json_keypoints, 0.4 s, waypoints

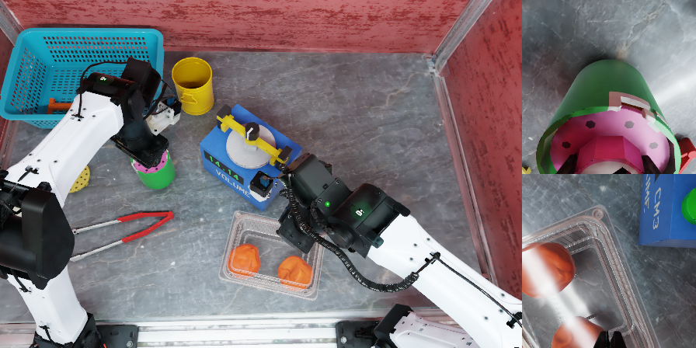R 209 -88 162, 21 31 -93, 83 -55 0, 0. L 373 197 99, 3 -2 -100, -58 -81 -1, 36. Camera 13 2 851, 39 -6 -92, -2 -100 6
{"right": {"points": [184.1, -125.0, 273.4, 200.5, -82.7, 161.9, 217.2, -93.7, 161.9]}, "left": {"points": [369.2, 198.5, 219.0, 356.9, 174.0, 98.9, 389.5, 219.4, 99.3]}}

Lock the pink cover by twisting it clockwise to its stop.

{"right": {"points": [184.0, -125.0, 273.4, 200.4, -82.7, 161.8, 217.1, -93.8, 161.9]}, "left": {"points": [369.4, 201.3, 221.0, 354.3, 181.9, 100.8, 392.9, 215.3, 101.4]}}
